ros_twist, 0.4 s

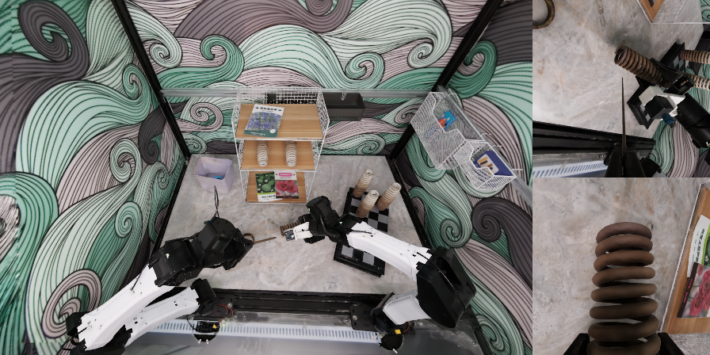R 275 -29 108, 35 44 -83, 80 31 51, 48. L 141 146 246, 47 -52 -71, 48 -52 70, 3. Camera -101 60 897, 61 7 -79, 8 -100 -2

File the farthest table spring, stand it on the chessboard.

right_twist: {linear: {x: -0.088, y: -0.044, z: 0.100}, angular: {x: -0.18, y: -0.36, z: 0.26}}
right_gripper: {position: 0.022}
left_twist: {linear: {x: 0.000, y: 0.000, z: 0.000}, angular: {x: 0.00, y: 0.00, z: 0.00}}
left_gripper: {position: 0.000}
